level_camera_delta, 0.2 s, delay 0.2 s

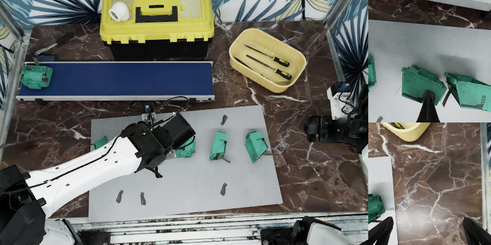R 378 724 293, 0 90 43, 100 -1 1, 92. L -79 767 256, -8 91 40, 98 0 18, 0. Camera 871, 0 92 39, 100 0 0

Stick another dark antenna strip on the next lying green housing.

R500500500500500500499 L499506498500501501500
